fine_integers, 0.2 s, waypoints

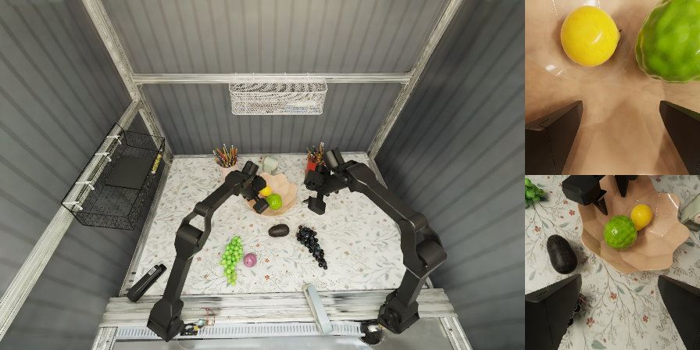R 394 -120 205, 26 50 -82, 94 -31 11, 67. L 471 77 53, 22 -33 -92, -83 -56 1, 68. Camera -69 56 898, 63 -1 -78, -3 -100 -1
39447,-12048,20535,-22176,-16706,-7823,6668,47102,7713,5274,25669,-13538,5224,6757

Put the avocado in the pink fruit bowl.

39452,-12051,20536,-22178,-16705,-7813,6792,47013,7890,5668,25682,-13516,5226,6807
